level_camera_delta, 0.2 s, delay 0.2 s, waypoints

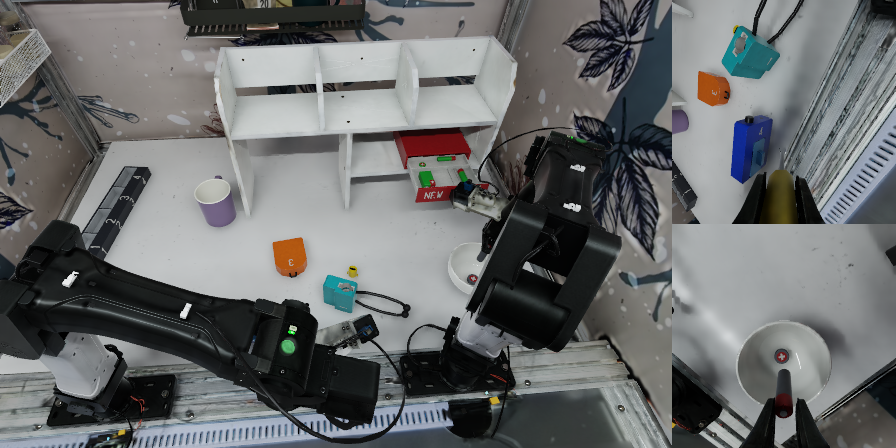R 290 574 438, -16 97 16, 59 -4 80, 13. L -54 574 236, 2 85 53, 42 48 -77, 19. Camera 712, 0 76 65, 100 1 0

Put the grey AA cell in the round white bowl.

R501509503499499505494 L501500501500500500481
